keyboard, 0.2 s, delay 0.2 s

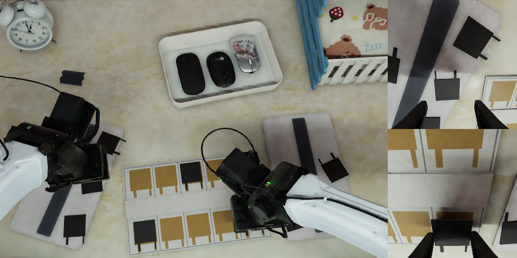R 125 838 159, -3 100 2, 99 3 12, 43. L -212 810 248, 4 99 14, 99 -6 14, 58. Camera 868, 1 92 39, 100 -1 0

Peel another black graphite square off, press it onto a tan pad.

R> x7
